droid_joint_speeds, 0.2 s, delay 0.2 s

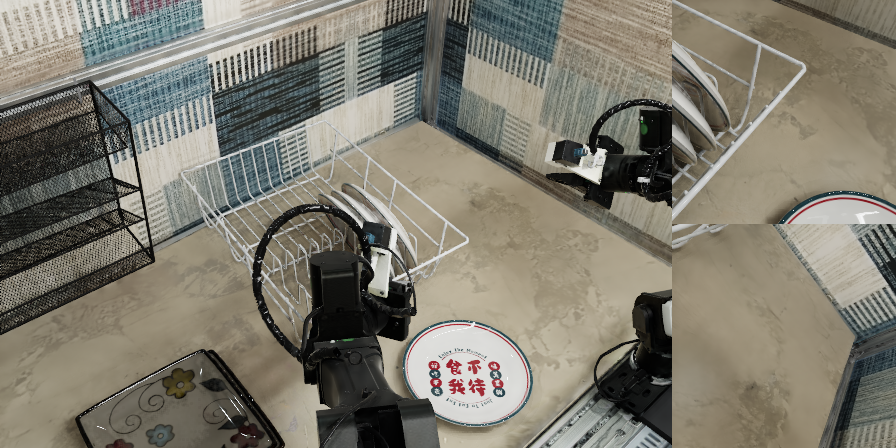R joints -26 37 35 -25 -29 -62, 267 -344 230, 91 9 -41, 37 -64 68, 22. L joints -34 76 40 11 36 3, 266 13 199, 29 -90 -33, -91 -37 20, 28. Camera -191 520 910, 57 -49 -66, -65 -76 1

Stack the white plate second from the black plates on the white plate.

[0.00, 0.00, 0.00, 0.00, 0.00, 0.00, 0.76, -0.01, 0.24, 0.25, 0.04, -0.21, -0.72, 0.70]
